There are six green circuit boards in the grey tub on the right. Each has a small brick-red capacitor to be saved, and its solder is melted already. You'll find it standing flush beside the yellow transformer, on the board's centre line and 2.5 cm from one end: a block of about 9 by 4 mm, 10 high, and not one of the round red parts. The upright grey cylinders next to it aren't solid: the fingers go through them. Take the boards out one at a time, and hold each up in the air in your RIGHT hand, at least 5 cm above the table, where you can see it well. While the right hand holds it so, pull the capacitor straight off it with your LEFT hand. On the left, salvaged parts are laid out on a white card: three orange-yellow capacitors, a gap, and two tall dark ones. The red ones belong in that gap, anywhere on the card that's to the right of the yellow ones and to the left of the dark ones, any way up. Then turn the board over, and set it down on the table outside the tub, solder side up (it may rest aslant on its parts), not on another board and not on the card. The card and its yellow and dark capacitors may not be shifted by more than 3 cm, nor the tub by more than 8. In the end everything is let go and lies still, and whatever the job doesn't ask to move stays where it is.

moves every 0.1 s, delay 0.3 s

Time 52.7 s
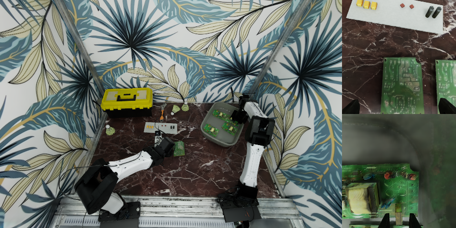C550 R623715404514598517577500437023 L483703351499577564599494509090

hold
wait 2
R500501501500498500476 L503499501500500496500
R500501500500499500476 L505498501499499493500
R500499500500499500492 L507494502499497488500
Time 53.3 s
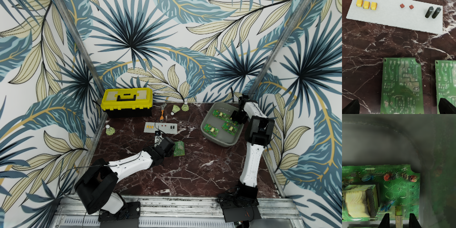C550 R623715404514598517578500437023 L483703351499577564599493509090

R500496501501500500493 L508492504499496484500
R500482501504500500493 L510488506499494479460
R500468500506500499493 L509486508499492475460
R500449504511500498493 L509484510499491472460
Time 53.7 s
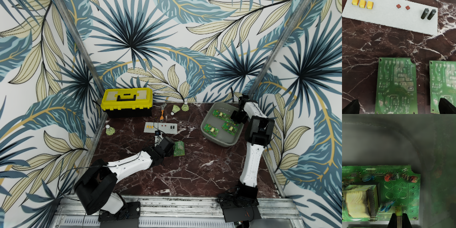C550 R624715404514598517579500438007 L485702351504576564599487510090

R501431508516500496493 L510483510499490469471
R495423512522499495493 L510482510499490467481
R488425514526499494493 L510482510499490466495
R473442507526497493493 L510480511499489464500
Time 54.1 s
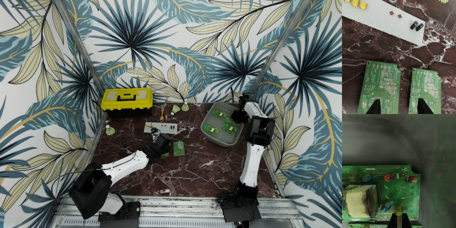C550 R624712404514597519579501438007 L488696354516573566591463518035

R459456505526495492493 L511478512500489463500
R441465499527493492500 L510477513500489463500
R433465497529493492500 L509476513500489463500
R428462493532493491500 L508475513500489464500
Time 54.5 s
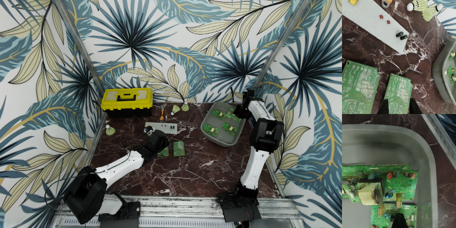C550 R621696404519591537580507441000 L491689358531565569571436528023

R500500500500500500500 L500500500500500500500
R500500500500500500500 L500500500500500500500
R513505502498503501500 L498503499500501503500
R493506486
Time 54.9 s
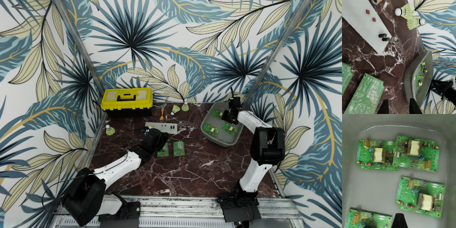C550 R599694398520582554588509454000 L493683362541554573544418535023

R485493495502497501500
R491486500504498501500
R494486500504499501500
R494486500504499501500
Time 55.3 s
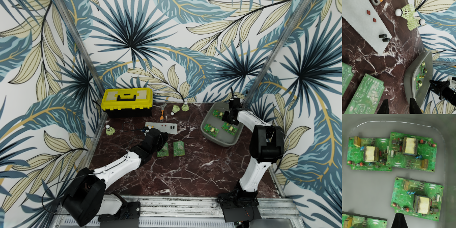C550 R603698398522584549587506451000 L493683362541555573545418536023

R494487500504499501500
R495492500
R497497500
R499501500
